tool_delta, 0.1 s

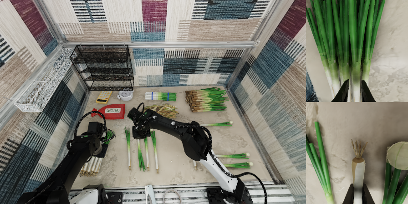R -98 780 351, -29 96 -2, 94 29 16, 13. L -307 732 251, -25 95 18, 96 27 -12, 21. Camera 798, -1 78 63, 100 1 0

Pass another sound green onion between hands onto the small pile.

R496504408498493468497 L513515469493501497501
